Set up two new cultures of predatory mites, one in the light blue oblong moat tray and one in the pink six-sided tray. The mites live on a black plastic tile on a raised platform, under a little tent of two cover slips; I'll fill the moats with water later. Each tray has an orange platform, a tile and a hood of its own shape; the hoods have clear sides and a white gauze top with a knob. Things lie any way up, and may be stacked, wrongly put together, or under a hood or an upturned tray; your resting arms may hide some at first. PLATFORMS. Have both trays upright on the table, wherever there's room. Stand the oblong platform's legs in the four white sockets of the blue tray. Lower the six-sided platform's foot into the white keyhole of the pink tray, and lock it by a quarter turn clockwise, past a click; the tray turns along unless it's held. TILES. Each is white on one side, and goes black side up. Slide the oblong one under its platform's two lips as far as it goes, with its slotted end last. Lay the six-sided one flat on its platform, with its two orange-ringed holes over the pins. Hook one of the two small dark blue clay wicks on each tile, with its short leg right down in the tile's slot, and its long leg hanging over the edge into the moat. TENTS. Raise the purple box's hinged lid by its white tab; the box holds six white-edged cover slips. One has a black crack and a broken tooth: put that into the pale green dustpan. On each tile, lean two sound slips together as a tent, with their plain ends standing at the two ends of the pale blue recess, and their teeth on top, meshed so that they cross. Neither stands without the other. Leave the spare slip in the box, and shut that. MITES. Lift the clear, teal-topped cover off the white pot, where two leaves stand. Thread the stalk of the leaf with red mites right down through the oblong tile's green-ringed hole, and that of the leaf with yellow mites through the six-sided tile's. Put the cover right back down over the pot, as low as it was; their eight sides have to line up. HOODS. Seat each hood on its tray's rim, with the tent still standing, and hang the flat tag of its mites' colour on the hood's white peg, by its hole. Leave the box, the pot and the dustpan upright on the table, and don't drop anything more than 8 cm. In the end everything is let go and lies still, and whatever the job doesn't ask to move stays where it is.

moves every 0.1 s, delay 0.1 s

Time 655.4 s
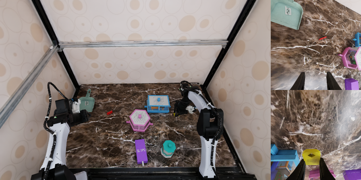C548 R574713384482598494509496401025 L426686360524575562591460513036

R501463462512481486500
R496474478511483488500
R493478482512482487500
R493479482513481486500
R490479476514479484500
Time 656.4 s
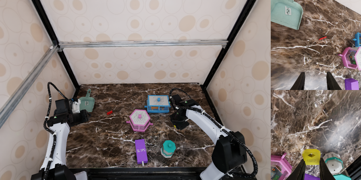C548 R561700354512599511554503416025 L426686360524575562591460513036

R478483490520481485500
R476483491521482486500
R475485492522483487500
R474485493523484488500
R471486495524485489500
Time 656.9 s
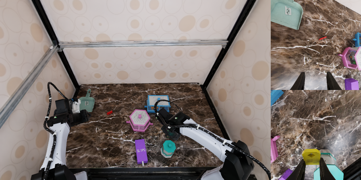C548 R549699342523592532578502437025 L426686360524575562591460513036

R468486496525485490500
R465487497525486492500
R463488498526487493500
R460492501526488493500
R457497502526488493500
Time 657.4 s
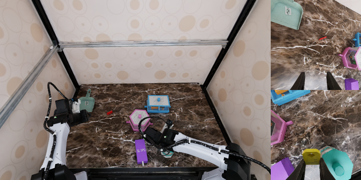C548 R534699334524579557592501461025 L426686360524575562591460513036

R468496506521492496500
R466496509520493498500
R462496510521492499500
R461497510520492498500
R457501511519491499500
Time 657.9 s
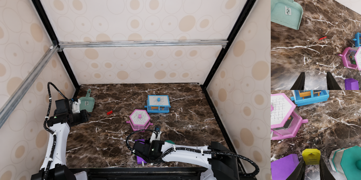C548 R522704332521565573597497475025 L426686360524575562591460513036

R457502517518493500500
R457503519517494500500
R462499516515495501500
R465494517513496503500
R469490518512497505500
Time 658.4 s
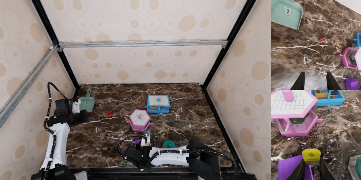C548 R511713334517555581598493484025 L426686360524575562591460513036

R472491519510498504500
R476493518509499504500
R479492516508500503500
R481490516508500503500
R483490515508501503500
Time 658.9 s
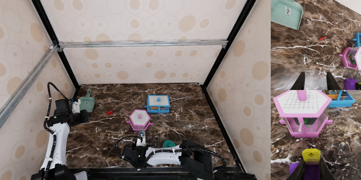C548 R505715337513553584599495488025 L426686360524575562591460513036

R484490515508501503500
R484491515508501503500
R485492513507501503500
R487491511506501503500
R489490509505501503500
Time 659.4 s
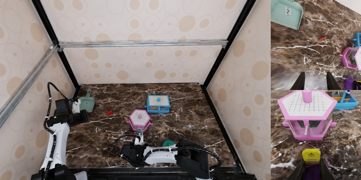C548 R502716339513550586599495488025 L426686360524575562591460513036

R490490508505501503500
R490490508505501504500
R490490508505501504500
R492490507504501503500
R496492505504501502500
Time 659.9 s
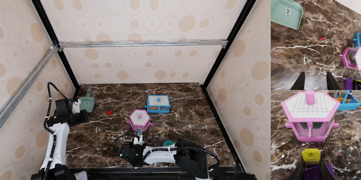C548 R500715340512549587599497489025 L426686360524575562591460513036

R499495503
R501498501
hold
hold
hold
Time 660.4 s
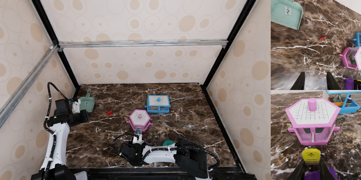C548 R499713342512546588599499488025 L426686360524575562591460513036

R501502499
R501502499
R501502499
R501502499
hold
R501502499
R501503503498500499500
R501504505497500499500
R501505507496500499500
R499506507496500500500
R497506507495499501500
R495505506495498501500
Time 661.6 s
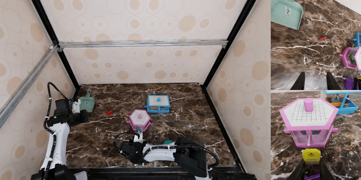C548 R501715344514547587599496486025 L426686360524575562591460513036

R493503504495498502500
R492501502496498502500
R491500500497498503500
R492500500497498503500
R492500500497498503500
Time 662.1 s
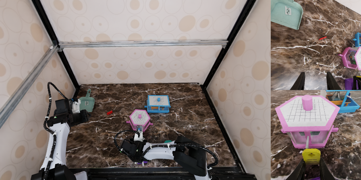C548 R502716345514549586599495486025 L426686360524575562591460513036

R493500500498498503500
R493499500498499502500
R495498500
R497498500
R502501499
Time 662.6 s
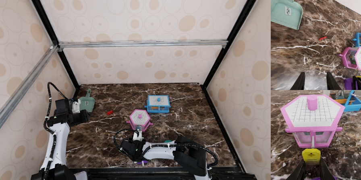C548 R499715346511551586599498488025 L426686360524575562591460513036

R503502499
R503502499
R503502499
R502501500
hold
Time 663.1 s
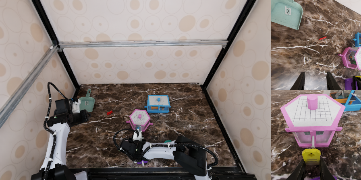C548 R499715345512551585599497488025 L426686360524575562591460513036

hold
hold
hold
R501501500
R502501501
R502501501
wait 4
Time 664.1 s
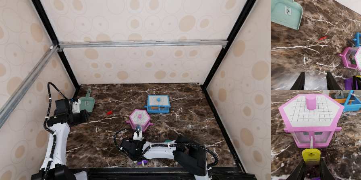C548 R500716346513551585599497487025 L426686360524575562591460513036

hold
R499498500
R499498500
R499499501
R499499502
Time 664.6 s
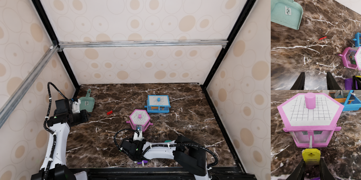C548 R500716346513551585599497487025 L426686360524575562591460513036

R499500503
R500500504
R500501505
R500501504
R499502504
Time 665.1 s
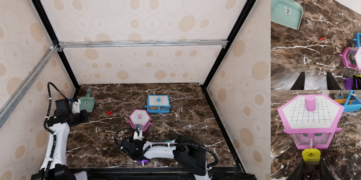C548 R500716347512551585599498487025 L426686360524575562591460513036

R499502504
R499503503
R499503502
R499503500
R499503500
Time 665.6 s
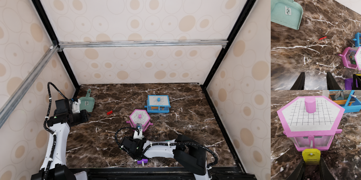C548 R500715348512550586599498487025 L426686360524575562591460513036

R499503500
R499503500
hold
hold
hold
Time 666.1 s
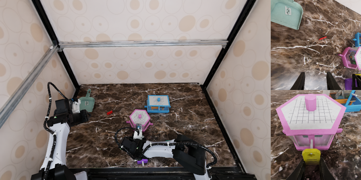C548 R500716348512551585599497487025 L426686360524575562591460513036

hold
R500500503
R500501506
R500501506
R500502506
R500502506499499500500
R500502505
R500502504
